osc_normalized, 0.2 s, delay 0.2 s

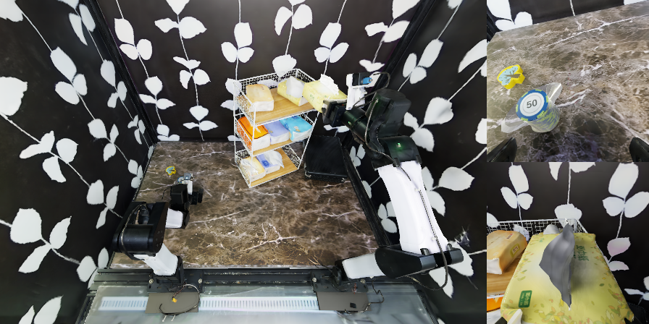R 413 -222 517, 96 25 -12, 25 -97 0, 70. L 379 314 60, 87 8 -48, -1 -98 -18, 95. Camera -128 66 870, 64 -1 -77, 0 -100 1

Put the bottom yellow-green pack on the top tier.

[0.139, 0.053, -0.017, 0.006, 0.007, 0.007, 0.40, 0.000, 0.000, 0.000, 0.000, 0.000, 0.000, -1.00]
